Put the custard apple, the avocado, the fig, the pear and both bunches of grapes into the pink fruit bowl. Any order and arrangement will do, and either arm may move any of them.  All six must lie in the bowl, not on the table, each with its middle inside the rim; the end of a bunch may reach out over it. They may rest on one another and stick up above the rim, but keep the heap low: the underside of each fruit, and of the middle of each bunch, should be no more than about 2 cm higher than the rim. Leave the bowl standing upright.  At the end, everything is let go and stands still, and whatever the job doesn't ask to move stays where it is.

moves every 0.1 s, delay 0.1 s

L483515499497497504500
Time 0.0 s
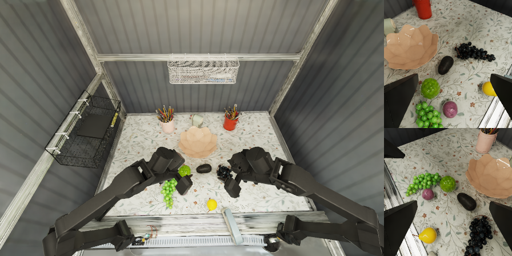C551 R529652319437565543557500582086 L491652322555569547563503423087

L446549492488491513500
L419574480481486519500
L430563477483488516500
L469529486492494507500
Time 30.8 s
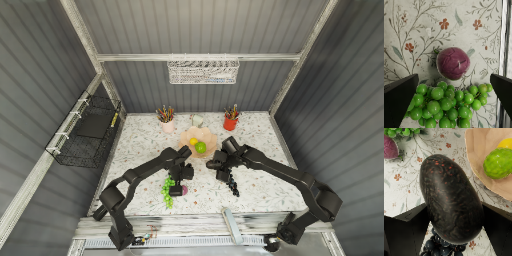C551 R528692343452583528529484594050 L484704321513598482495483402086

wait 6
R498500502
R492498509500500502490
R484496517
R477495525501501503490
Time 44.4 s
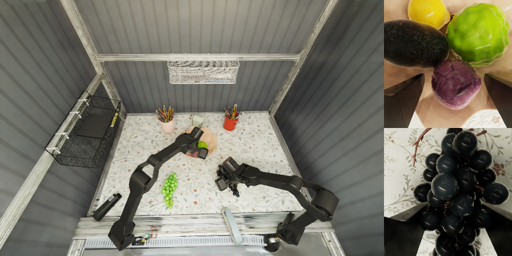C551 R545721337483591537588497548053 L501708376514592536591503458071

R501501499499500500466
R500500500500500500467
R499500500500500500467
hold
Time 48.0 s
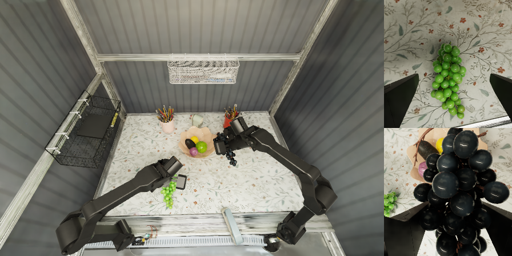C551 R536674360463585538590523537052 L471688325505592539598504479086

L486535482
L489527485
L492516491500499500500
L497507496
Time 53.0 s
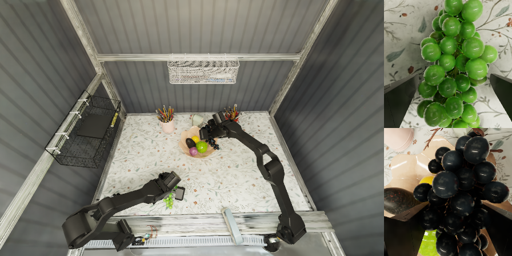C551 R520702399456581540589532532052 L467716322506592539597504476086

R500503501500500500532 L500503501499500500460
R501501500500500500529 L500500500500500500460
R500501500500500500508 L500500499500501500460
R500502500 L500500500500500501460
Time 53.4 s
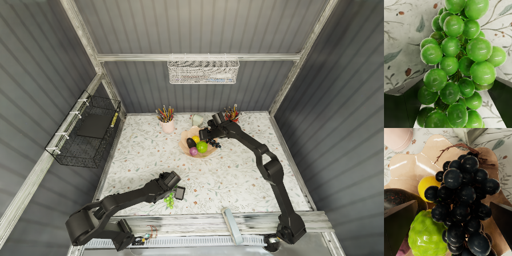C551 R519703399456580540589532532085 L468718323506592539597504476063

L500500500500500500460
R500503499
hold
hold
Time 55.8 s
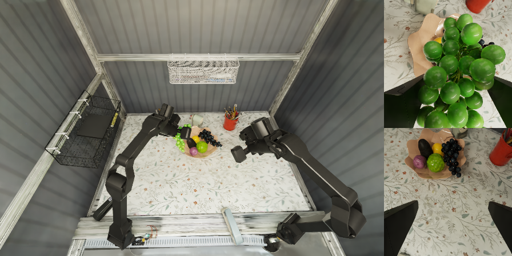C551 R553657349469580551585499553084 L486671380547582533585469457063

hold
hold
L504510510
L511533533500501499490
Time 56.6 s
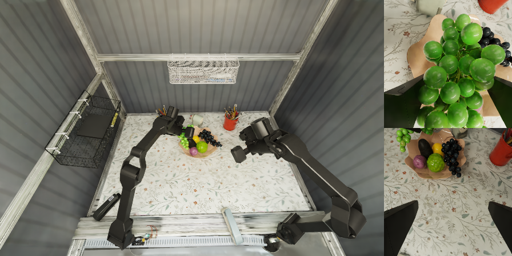C551 R552657349469580551585499553084 L490689394548582532585468457063

L501498500
L500498501
hold
hold
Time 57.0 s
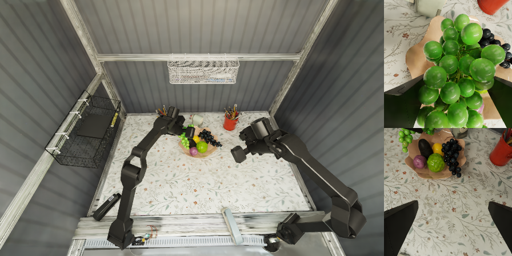C551 R552657349469580551585499553084 L491689395548581533584468457063

hold
hold
L502506501
L503510503501500499490
L504513503
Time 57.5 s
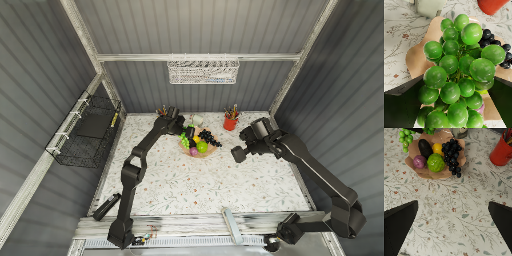C551 R552657349469580551585499553084 L491690395548581533584468457063

L505514503
L504512503
L504512503
L504513502
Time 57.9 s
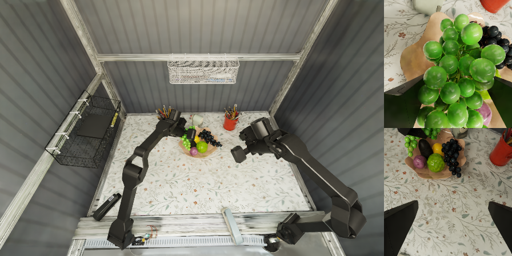C551 R552657349469580551585499553084 L493695396549581533584467456063

L504513502
L503508501500499500524
L501504500500499500524
L500502500500500500523
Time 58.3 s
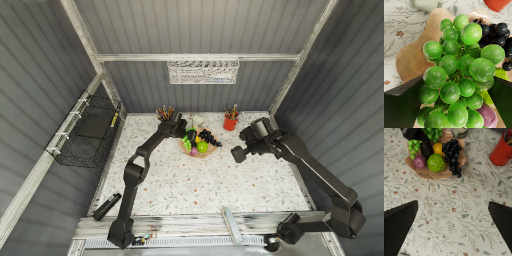C551 R552657349469580551585499553084 L494699397549581534584467457073

hold
hold
hold
hold
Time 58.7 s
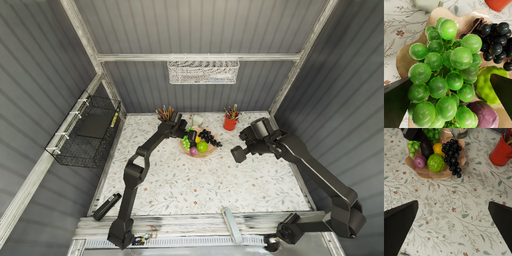C551 R552657349469580551585499553084 L494699397549580534584467457086

hold
L496495496
L493488492
L486476480502500502500
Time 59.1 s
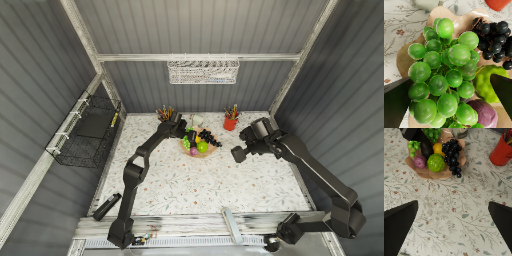C551 R552657349469580551585499553084 L493698396549581534584467457086

L479468471503500504500
L477464463506500507500
L477464459508501510500
L478467456509501511500
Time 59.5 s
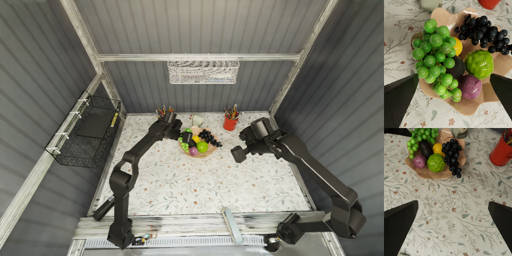C551 R552657349469580551585499553084 L485685384544581538586475455086

L478467456509501511500
L480468456508501510500
L481469457508500510500
L486478468506500507500
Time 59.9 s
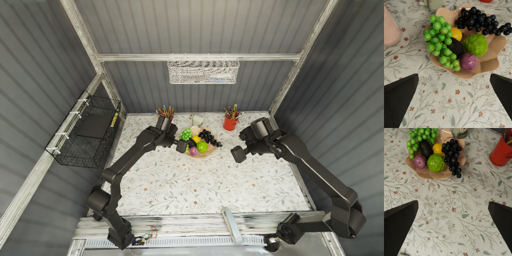C551 R552657349469580551585499553084 L477671367533582548587494451086

L491486479503500504500
L495494491
L498499497
hold
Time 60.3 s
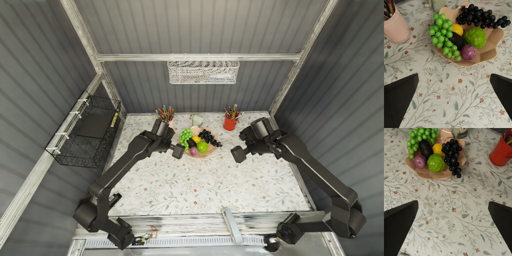C551 R552657349469580551585499553084 L474666359528581551587500451086

hold
hold
hold
hold
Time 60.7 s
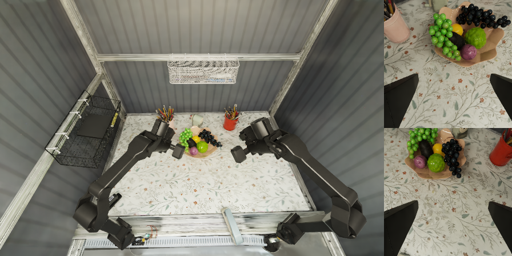C551 R552657349469580551585499553084 L474666359528581551587501451086

hold
hold
hold
hold
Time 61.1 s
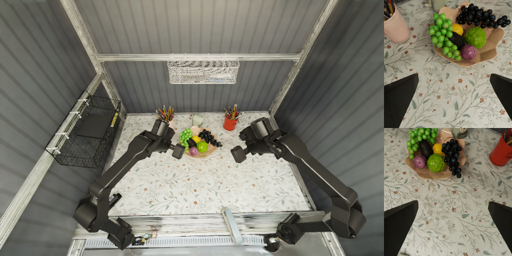C551 R552657349469580551585499553084 L474666359528581551587501451086

hold
hold
hold
hold
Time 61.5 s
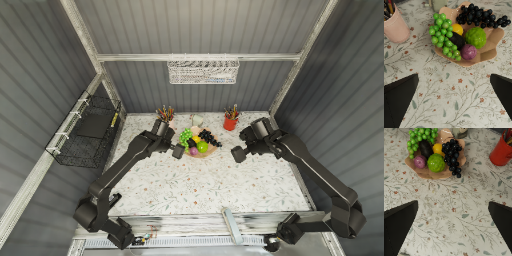C551 R552657349469580551585499553084 L474666359528581551587501451086

done
